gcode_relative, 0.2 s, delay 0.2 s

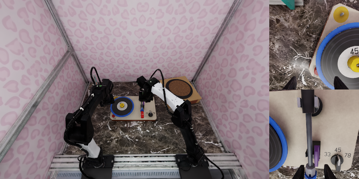R 387 -9 149, 14 12 -98, -2 -99 -12, 29. L 362 269 160, 24 8 -97, 34 -94 1, 56. Camera -115 61 888, 65 0 -76, -1 -100 -1

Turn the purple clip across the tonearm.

T1 G91 G1 X0.0 Y-0.1 Z-0.4 A0.0 B0.0 C0.0 S28.7
T2 G91 G1 X-0.2 Y0.3 Z0.1 A0.0 B0.0 C0.0 S56.2
